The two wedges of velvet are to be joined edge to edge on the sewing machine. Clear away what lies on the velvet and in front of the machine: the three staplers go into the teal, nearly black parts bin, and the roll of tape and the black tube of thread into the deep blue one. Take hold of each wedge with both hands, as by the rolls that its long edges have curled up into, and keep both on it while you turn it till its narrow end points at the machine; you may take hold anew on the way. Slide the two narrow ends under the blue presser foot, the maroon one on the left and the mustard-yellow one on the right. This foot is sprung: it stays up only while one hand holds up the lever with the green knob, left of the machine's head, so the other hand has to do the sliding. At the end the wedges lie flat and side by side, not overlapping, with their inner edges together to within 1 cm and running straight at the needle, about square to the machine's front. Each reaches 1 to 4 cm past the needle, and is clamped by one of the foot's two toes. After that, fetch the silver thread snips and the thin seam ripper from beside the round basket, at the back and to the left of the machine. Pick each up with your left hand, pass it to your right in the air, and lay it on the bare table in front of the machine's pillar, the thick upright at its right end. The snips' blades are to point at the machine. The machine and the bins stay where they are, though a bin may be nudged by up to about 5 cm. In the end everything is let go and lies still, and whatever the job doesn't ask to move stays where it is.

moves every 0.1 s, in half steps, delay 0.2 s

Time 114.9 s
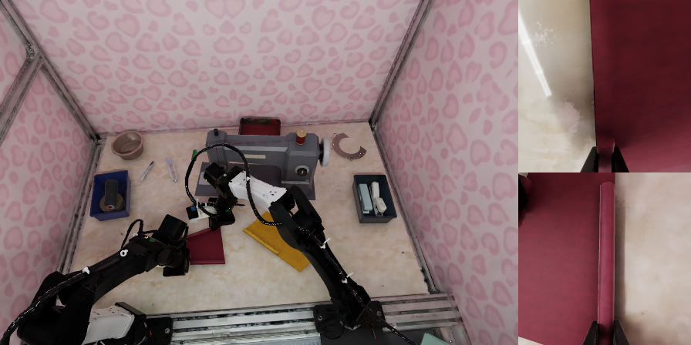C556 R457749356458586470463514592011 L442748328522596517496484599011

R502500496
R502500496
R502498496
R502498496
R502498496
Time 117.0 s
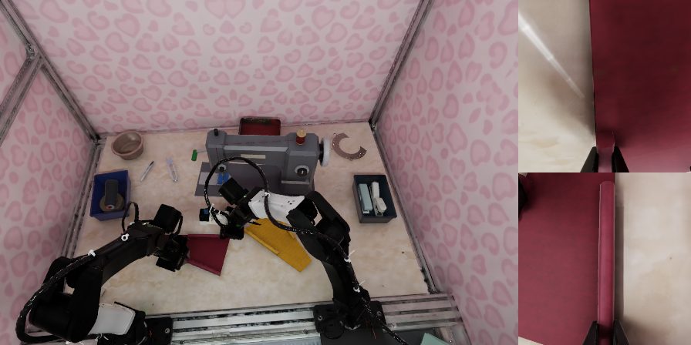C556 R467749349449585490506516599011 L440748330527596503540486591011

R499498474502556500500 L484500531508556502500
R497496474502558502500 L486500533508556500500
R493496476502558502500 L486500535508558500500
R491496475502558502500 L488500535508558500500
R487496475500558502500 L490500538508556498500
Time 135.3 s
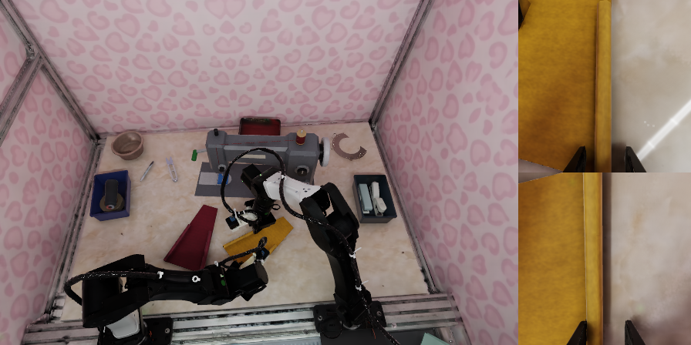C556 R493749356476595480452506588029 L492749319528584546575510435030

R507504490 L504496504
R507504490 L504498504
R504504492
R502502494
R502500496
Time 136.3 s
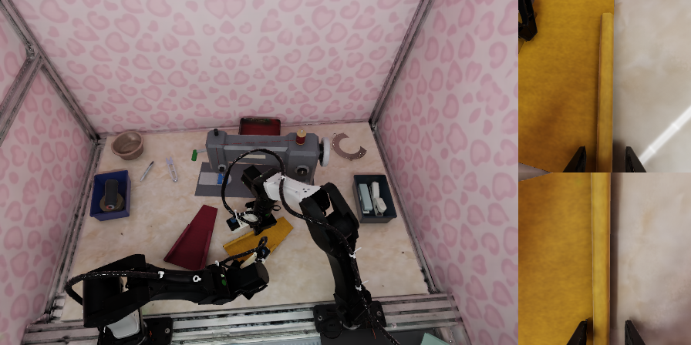C556 R494749354477595479452508588029 L492748320528583548576511436030

R498490502 L498490496
R500476506498506500500 L495476490
R499462512498510500500 L491462485
R501446516498522502500 L485446479
R503436520498530502500 L481434477500502498500
R511438517496544502500 L477440483498502498500
R511434517498550504500 L473454489496502500500
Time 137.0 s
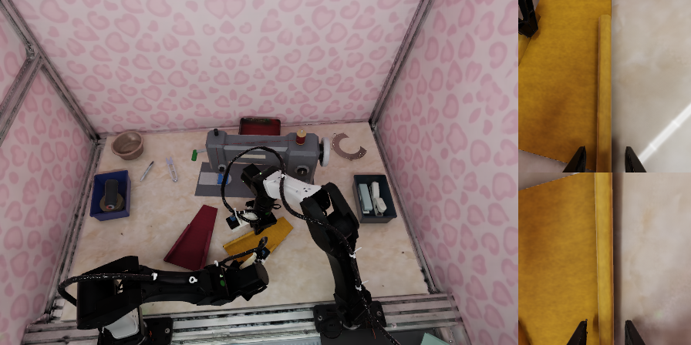C556 R495747354478595476458513590029 L492743318529583547575511435030

R507440510498556504500 L470474496496504500500
R508454502496558504500 L472484500494508500500
R510470497494560502500 L474492505494510500500
R508474502496562504500 L470500506492510500500
R506472508498564504500 L470504504492512500500
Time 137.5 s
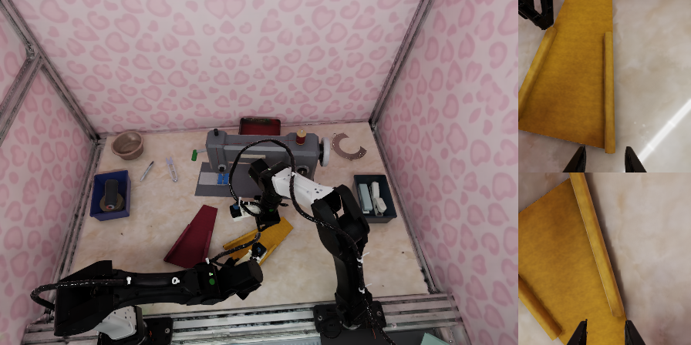C556 R499741353475594479487519597029 L489736319532582547574509433030

R503468512500564506500 L474502503492514498500
R501468514502564506500 L478498503492514496500
R501470514502562506500 L484496505494516494500
R501472514502562506500 L484496505494516494500
R503472516502564506500 L484496505494516494500
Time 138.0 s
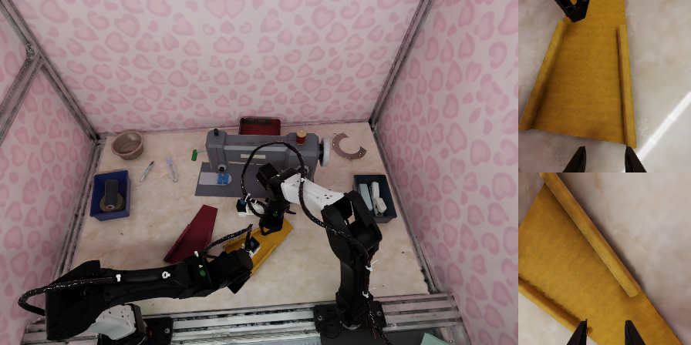C556 R503740351471594483522524594029 L484737322534584542571507430030

R505472516502564506500 L484496503494514494500
R505472516502564504500 L484494503494514494500
R505472518502564504500 L484496503494516494500
R505474518504564502500 L484496503494516494500
R507476518504564502500 L484496503492516494500
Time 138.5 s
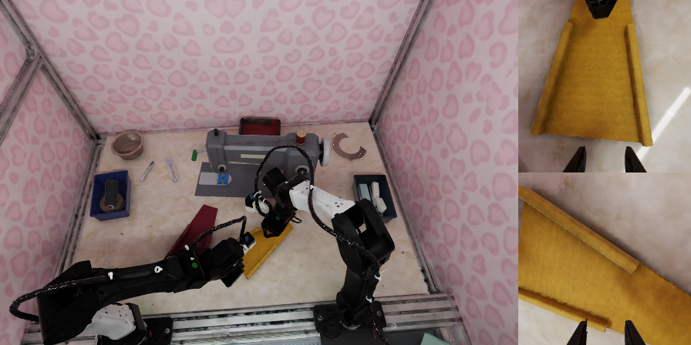C556 R505739348468594488554528579029 L481736325537585539567505426030

R505476518504564502500 L484496501492516492500
R501478516504564502500 L484498503494516492500
R499478516504564502500 L484500503494516492500
R497480514504564500500 L484500505494518492500
R493480510506562500500 L485500509494518492500
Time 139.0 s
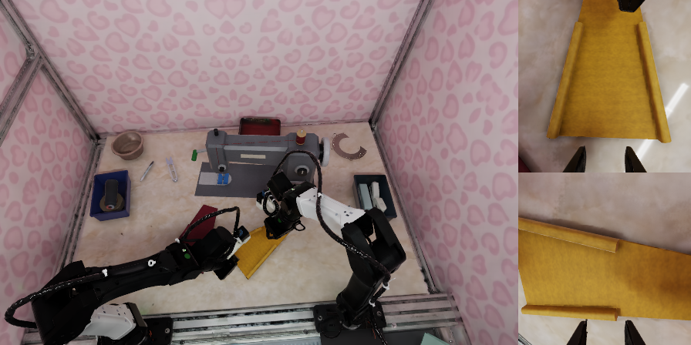C556 R509739346468595494580530553029 L477737329540585534563502422030

R490482507506562502500 L485500509494518492500
R492482508506564502500 L487502509494518492500
R491482510506564502500 L487506509492518492500
R489482511506564502500 L487508509492518494500
R489482509506564502500 L489508511492518494500
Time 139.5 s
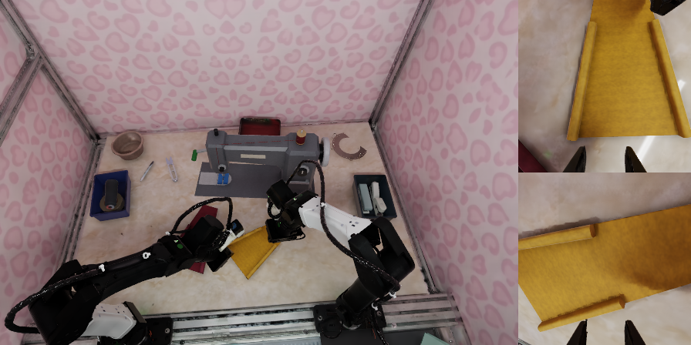C556 R510739342471596500594528520029 L473737334544585530559499419030

R491482510506564502500 L491502512494518492500
R491482510506566502500 L493498514495518490500
R493482510506566502500 L495496516495518490500
R491482516510550503500 L502494506494516492500
R493482516508550502500 L502496502494516492500
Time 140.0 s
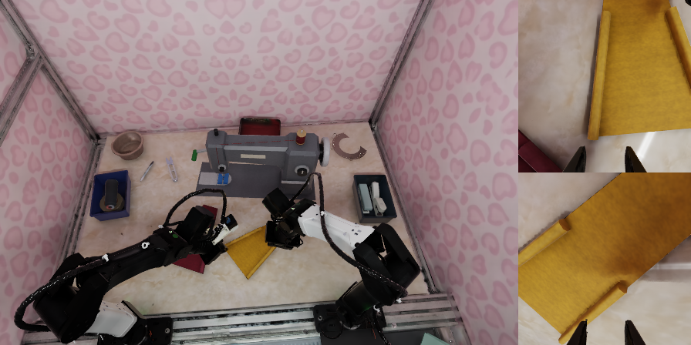C556 R510740338476597504596524485029 L469739339546585526554496416030

R493482514508550502500 L500496498494514492500
R493482514510542503500 L498498498494512492500
R495482510510542503505 L500498496494510494500
R498484508508546502505 L502496494494510494500
R497484510508540502500 L504494494494508494500
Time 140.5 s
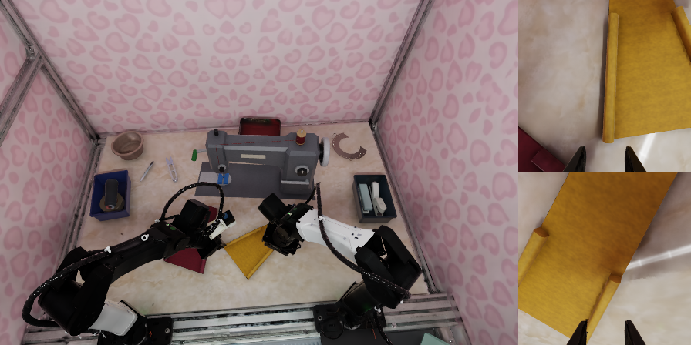C556 R510740336480598507590521461031 L468740341548584523550495414030

R497484510508540500500 L504494492494506494500
R497484510508540500500 L505494490494506494500
R498484508508536500500 L505496488492504494500
R497484510510532501500 L505496490494504494500
R497482514512522501500 L505496490494504494500
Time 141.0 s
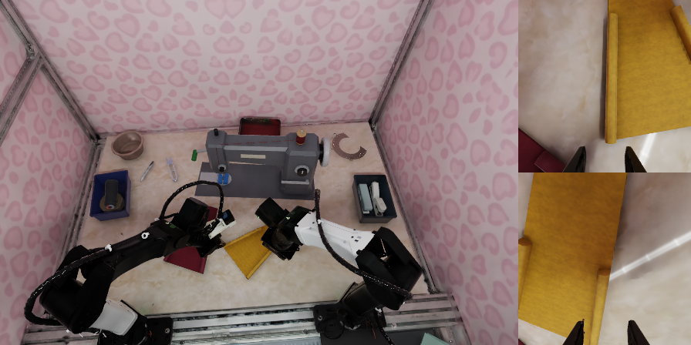C556 R510741334483598508580519442033 L468740342549584522549494413030

R497482516512514503500 L504496492494504496500
R497482518512510503500 L502496494
R497482520514506503500 L502498496
R497482520514506503500
R495484518512504503500
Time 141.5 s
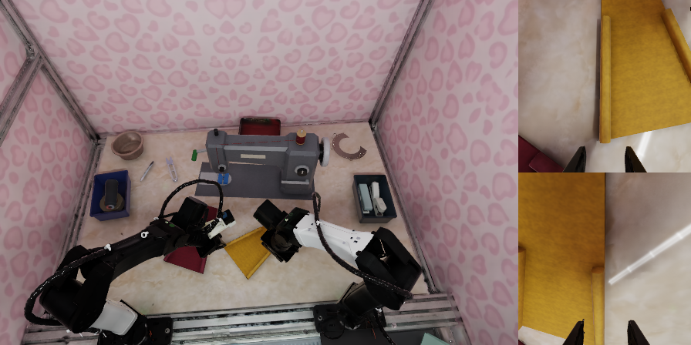C556 R510741334484598509575518436033 L468739341552584519547491412030

R495490512508502502500
R496494508
R494496506
R494496504
R496498502
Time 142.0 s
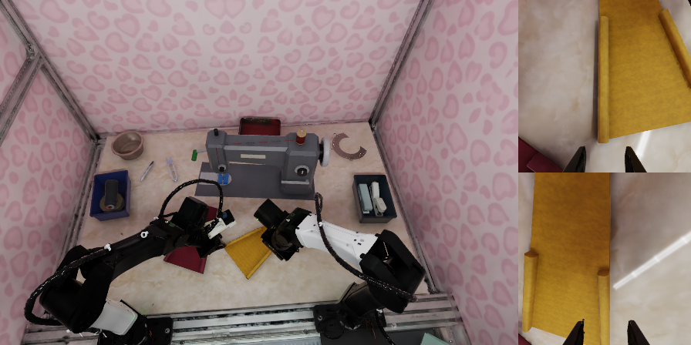C556 R510739335484598514573521435033 L468739341552584518547490412030

hold
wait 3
R498504502 L502506502
R498510502 L504510502
R496526504 L514522507
R496538504 L519528511
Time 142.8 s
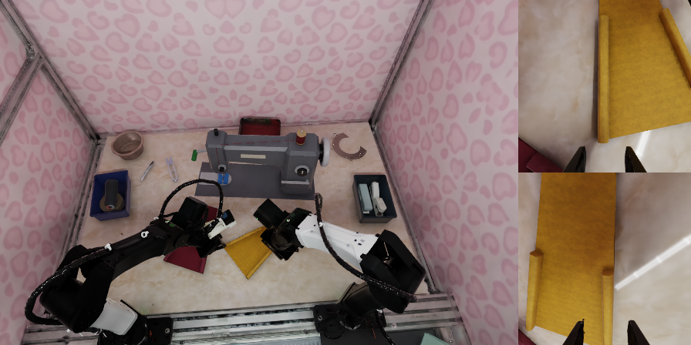C556 R509739336483597515573522436033 L468740341551584518547490412030

R498542502 L519524511
R500544500 L519518511
R500540502 L520514509506498496500
R500538502 L518516509
R502538500 L516518507
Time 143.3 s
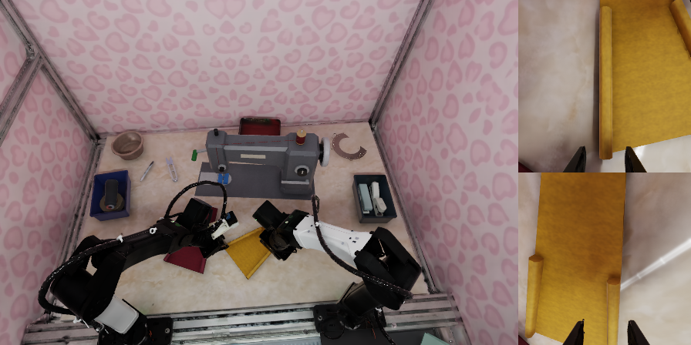C556 R508743337482597516573524436033 L470744342551584517546490412030

R504536498 L514516503
R504534498 L512516503
R504534498496502496500 L512516503
R504534498496502496500 L510516501
R506530496496502496500 L508512500
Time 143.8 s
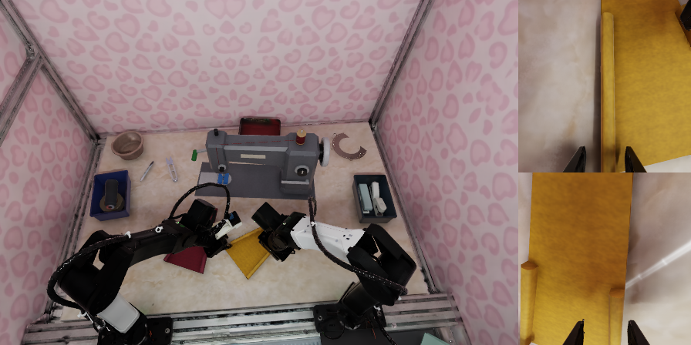C556 R507746338482597516573525436033 L473747344552583518546490412030

R508524496496502496500 L506506498
R508520494494502496500 L504504498
R510520495494500494500 L502504498
R510520495494500494500 L502504496
R510520495494500494500 L502506496
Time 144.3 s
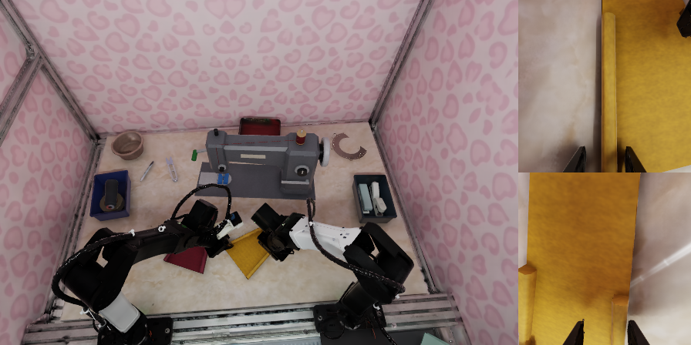C556 R506747338481597517573525436033 L473748344552583519546491412030

R508516494496502496500 L502506496
R506510496 L500504498
R504506496
hold
hold
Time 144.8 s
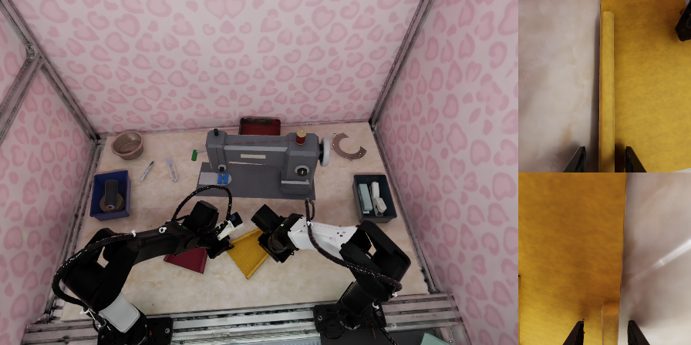C556 R507749337483598515573522436033 L474748344552583519547491412030

hold
R502500500500500500495 L500500498498500502495
R502500500500500500495 L500500498498500502495
R500500500500500498492 L500500498498500500492
R500500500500500500492 L500500498498500500492
R500498502500500500492 L500500500500500500492
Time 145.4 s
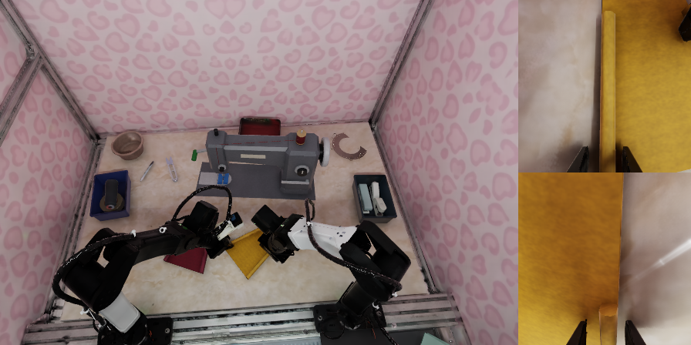C556 R508750337483598515573522435027 L474749344552583519547491412023

R500498502500500500492 L500498500500500500492
R498498500500500500492 L500498500500500500493
R498498500500498500492 L500500500500500500494
R500498502500500500494 L500498500500500500495
R498498502500500500495 L500498500500500500495
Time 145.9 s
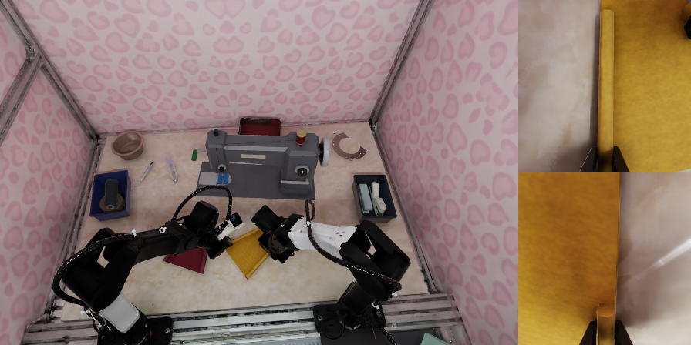C556 R508750337484598514573522435013 L474749344551584519548491413011

R498498502500500500495 L500498500500500500495
R498498502500500500495 L500498500500500500506
R498498502500500500506
hold
hold
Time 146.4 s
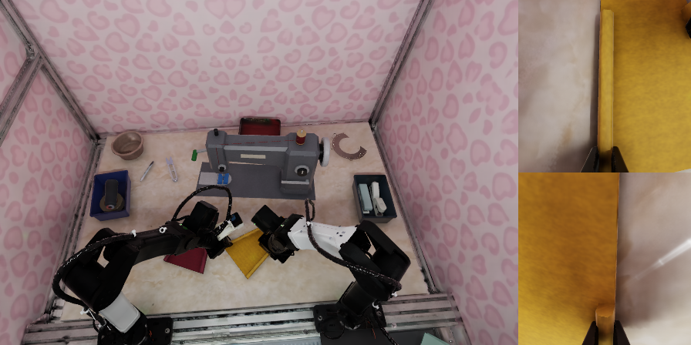C556 R508750337484598514573522435012 L474749344551584519548491412011

hold
hold
R498498502500496500500 L498498498500496500500
R496498502500492500500 L494498494500492500500
R490498507500480502500 L489498485500480500500
R483498509500470502500 L481498477500470500500
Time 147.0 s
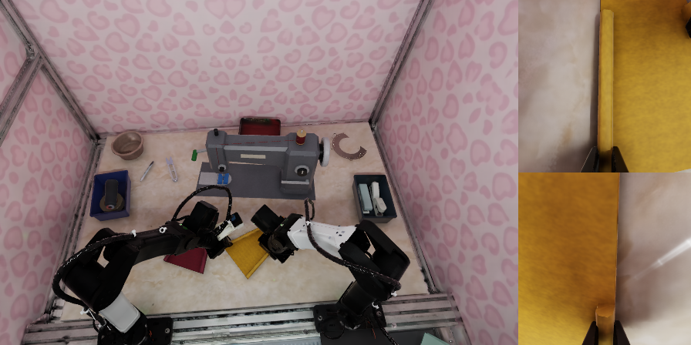C556 R508750337485598514574521436012 L474749343551584519548491413011

R475498515500458502500 L478500469500458498500
R473498519500452502500 L476500467500452498500
R471498522502448504500 L478500467500446496500
R469496526502446504500 L480500467498444496500
R464496528504444506500 L482500469498442494500
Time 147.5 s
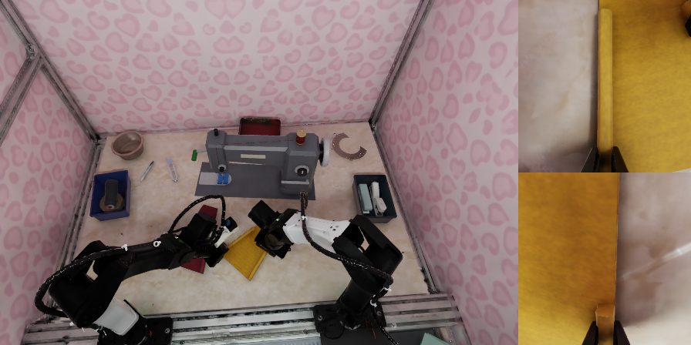C556 R504750339483598509587519455012 L470749337544584531567492426011

R462496530504444506500 L484500471498442494500
R460496532504444508500 L485500473498440494500
R456496532504442508500 L485500473498440494500
R452496531504442508500 L487500475498438494500
R448496531503442510500 L487500475498438494500
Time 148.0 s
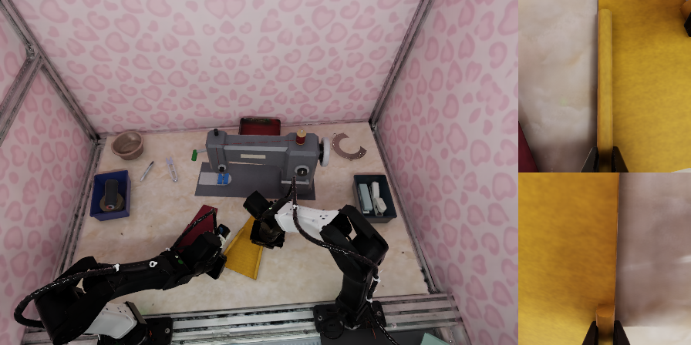C556 R500750344483598501597517486012 L468749331532584544587492451011

R450496531503446510500 L489500479500442494500
R452496527501450512500 L491500485498448496500
R459496526503458512500 L493500490498454496500
R471496518503472510500 L496500496498468496500
R473496515501476510500 L498500496500472496500
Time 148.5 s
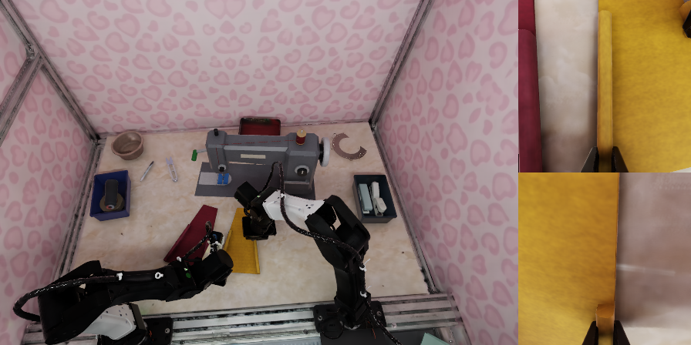C556 R493750348483598495597517516012 L467749326517584552598492480011

R473496515501478510500 L498500498500474496500
R473496517501476510500 L498502498500472496500
R473496515501478510500 L498500498500474496500
R475496513502480508500 L498500498500476496500
R475496513502482508500 L498500500500478496500
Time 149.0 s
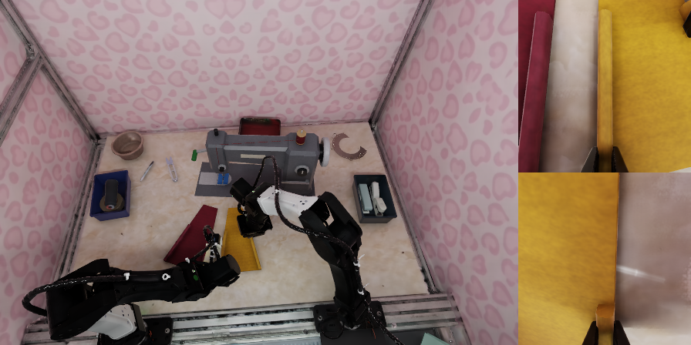C556 R490750350483598493594518529012 L467749325511584554599491493011

R479496509502486508500 L498502500500482498500
R484496507502490508500 L498502502500488498500
R488496505500494508500 L498502502500492498500
R488496505500496508500 L496500502502494498500
R488496503500496508518 L496500502502494500520
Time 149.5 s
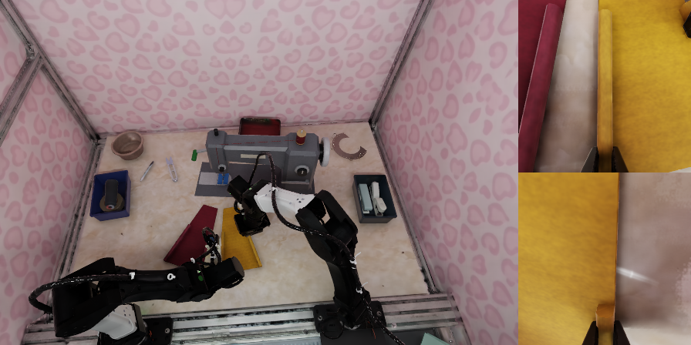C556 R489750351483598492592518535012 L467749325508584554600490500011

R488498503500498508518 L496500502502494500520
R492498502500498506512 L496500502502498502512
L498500504
L498500504
hold
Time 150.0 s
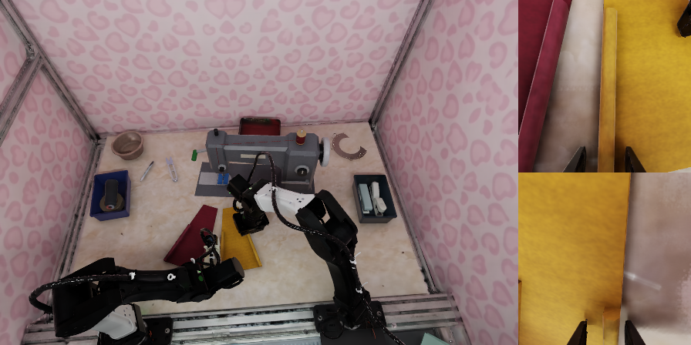C556 R487749352480598492591521537029 L467749324507584554599489504030

hold
hold
hold
hold
L502494502
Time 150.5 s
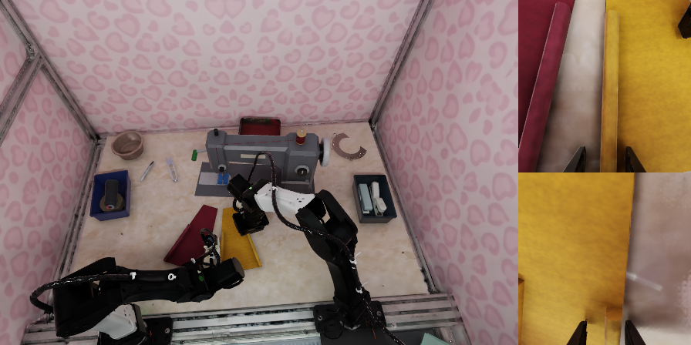C556 R487749352480598492590522537029 L467749325506584555599490504030

L504490502
L506474504
L506460506
L497440522502498494500
L486424535505498488500
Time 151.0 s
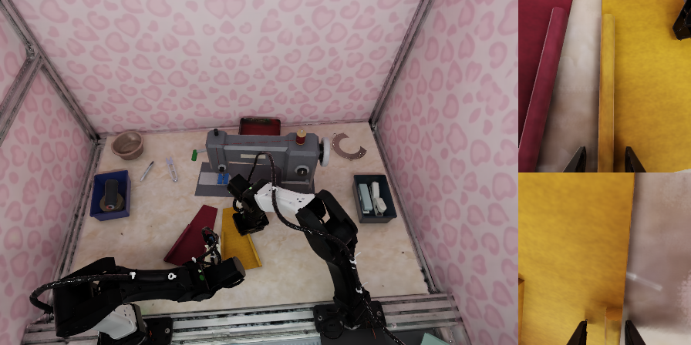C556 R487749352480598492590522537029 L468747325506584554600491503030

L480424539507498486500
R502500500 L473436549507498484506
R500498500 L473448557507500482506
R500496500 L473456561507502480500
R500490502 L476460567509504476500
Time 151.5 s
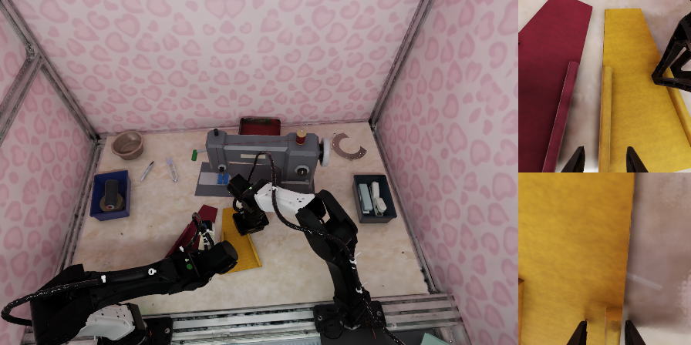C556 R487749352480598492590522537029 L464734334509580559599484506035

R498482504 L480464567511506475500
R498476506 L482470569511506475500
R494466508502502502505 L484468571513508473500
R492458508504502502505 L488464573516510469500
R492452506506502502500 L488462573518510469500
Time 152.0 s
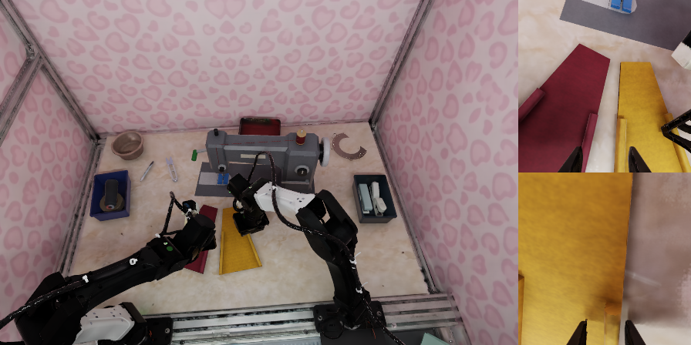C556 R487748352481598491591521537031 L455728349515575564596473510035

R488446503510504503508 L490462576518510469506
R484440499514506503508 L490462578518510469506
R480434499516508503500 L492462580518510469500
R470434492522510503508 L493452584522510467500
R465440488524514503508 L495438590526510465500
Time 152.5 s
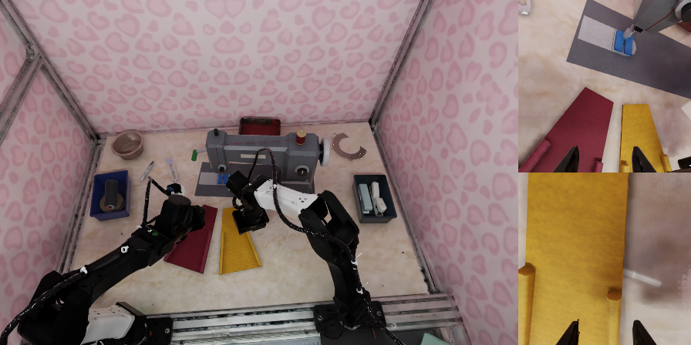C556 R487743352482598493592520535041 L447726363522569569591460511041

R467448486526516501500 L495434590528510467500
R467458482530520502508 L493436592528508467500
R467468482534522502508 L491440592528508467500
R465474482536524502504 L487442589528508467500
R459474486540526502507 L485448591530508466505
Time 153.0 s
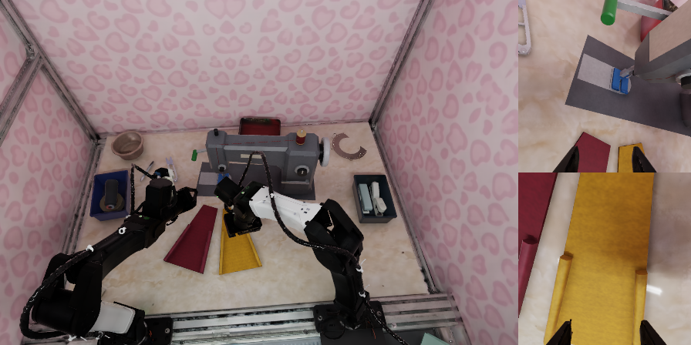C556 R481738347483598507594514532056 L441722379530560575584446509041

R456470490542528504507 L485450591530506466505
R453470485548532505512 L485460589530506466500
R451470481552536505508 L485464585530506466500
R449476479556538503512 L492466566528508471500
R453484481556540503508 L497464548525508475500
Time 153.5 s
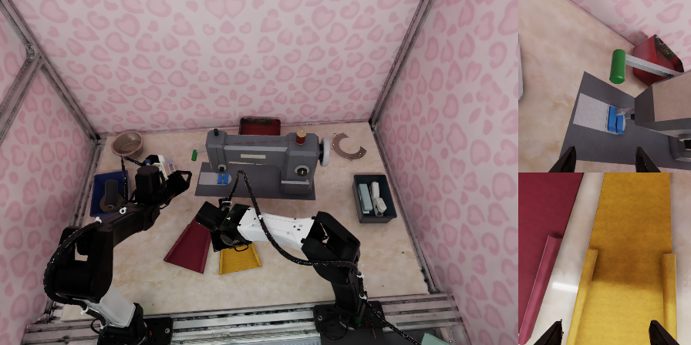C556 R473736340488595529597505524070 L435723395536548580575434506045

R466490500544534504505 L506456528523508483500
R472494504542532504505 L509454521521508487500
R476492507540530504505 L507456514519506489500
R472492502538526504500 L505462512515506491500
R478494497532520504500 L505468510513506491500
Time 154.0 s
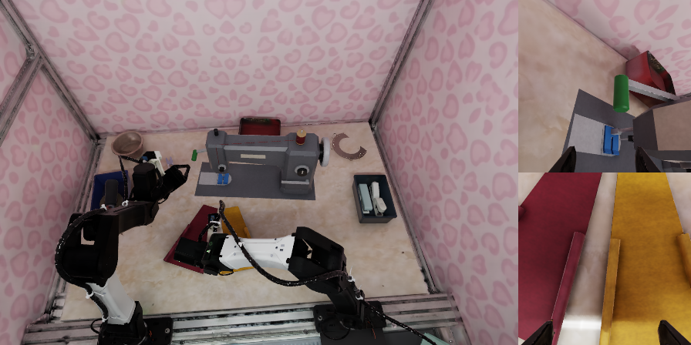C556 R467737335496585552600500509082 L434723400539541582570429502045

R486492499528516502500 L506472508510506493500
R490490503526516501500 L504476506510506495500
R486492501524514501500 L502482504506504496500
R486494497524512501500 L502490502
R490494497520510501500
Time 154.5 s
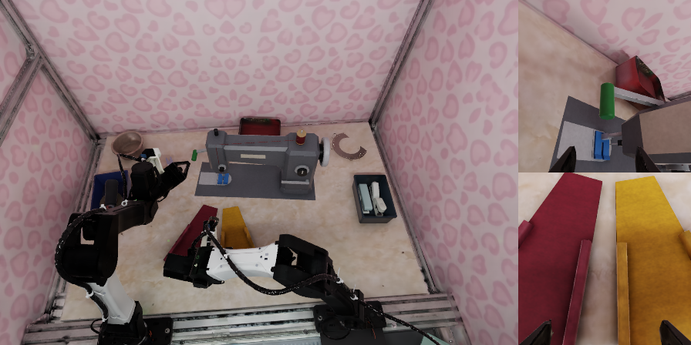C556 R463739333500578562600500500082 L435719402542535583568426497045

R492494498520510499500
R492492500520510499500
R492490500518506499500
R496490500514504501500
R498488502512502501500
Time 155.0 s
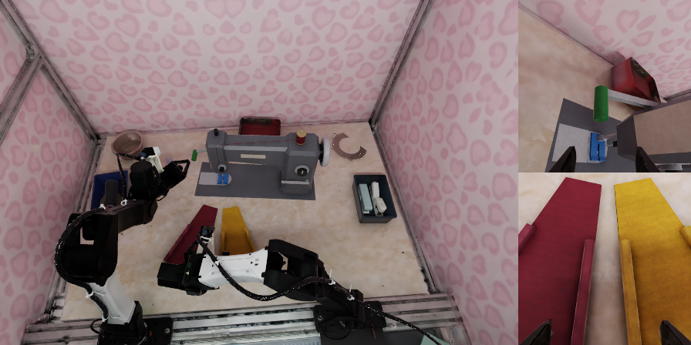C556 R461740332503574567600500496082 L435718402543535583567426496045

R498488502512502501500
R498488502510502501500
R498488502510502499500
R498490502508500498500
R498494502506500500500
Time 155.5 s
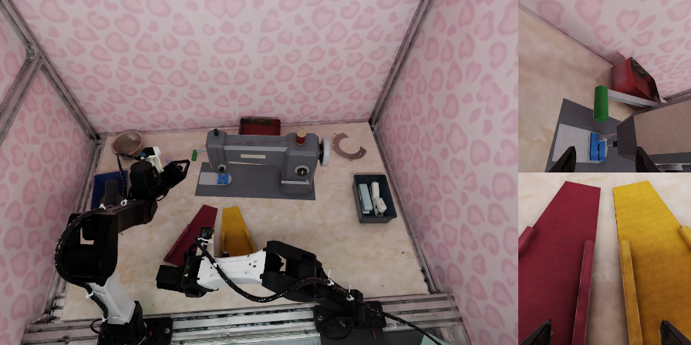C556 R461739332504573569600500495082 L435718402543535583567426496045

hold
hold
hold
hold
R500504498
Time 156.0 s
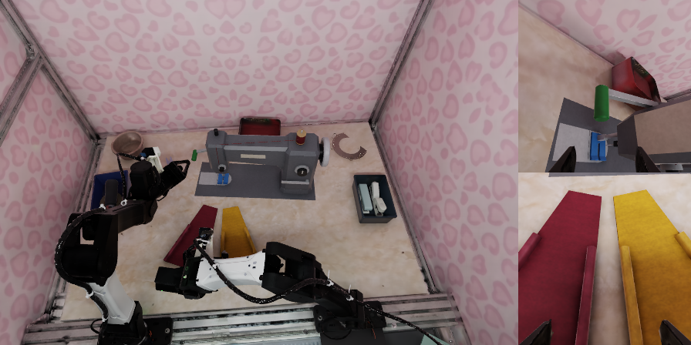C556 R461738333504570571600500495082 L435718402543535583567426496045

R500504498
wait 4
R502508502 L502502504
R502510504 L503504510
R503520512 L509508525
R503528522 L514516535
R504532530 L520520543
R502532534 L522520541
